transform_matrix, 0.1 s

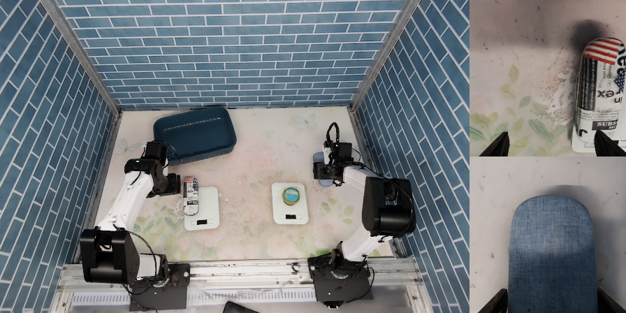R 378 -338 20, 49 0 -87, 0 -100 0, 70. L 272 283 119, 18 -1 -98, 7 -100 2, 69. Camera -112 43 980, 51 -1 -86, -4 -100 -1
right matrix: 0.870 0.001 0.493 0.378 0.001 -1.000 -0.001 -0.338 0.493 0.001 -0.870 0.020; gripper: 0.070
left matrix: 0.981 0.075 0.177 0.272 0.077 -0.997 -0.007 0.283 0.176 0.021 -0.984 0.119; gripper: 0.069

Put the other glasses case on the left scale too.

right matrix: 0.867 0.001 0.499 0.379 0.004 -1.000 -0.005 -0.339 0.499 0.007 -0.867 0.022; gripper: 0.062
left matrix: 0.960 0.004 0.280 0.272 0.004 -1.000 0.004 0.322 0.280 -0.003 -0.960 0.132; gripper: 0.068
